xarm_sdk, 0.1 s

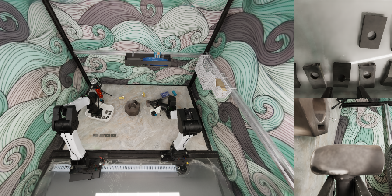R 384 -182 155, 55 81 -19, 16 12 98, 20. L 378 278 38, 4 -4 -100, -33 -94 2, 30. Camera -146 -61 882, 62 -10 -77, -12 -99 3
right.set_servo_cartesian([384.2, -181.9, 155.0, 101.0, -3.4, 144.9])
right.set_gripper_position(182)
left.set_servo_cartesian([377.6, 278.1, 38.2, 178.8, -2.9, -19.1])
left.set_gripper_position(276)

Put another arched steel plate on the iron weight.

right.set_servo_cartesian([384.0, -181.7, 155.0, 101.0, -3.4, 145.0])
right.set_gripper_position(0)
left.set_servo_cartesian([381.0, 281.5, 41.2, 179.9, -3.2, -18.2])
left.set_gripper_position(267)
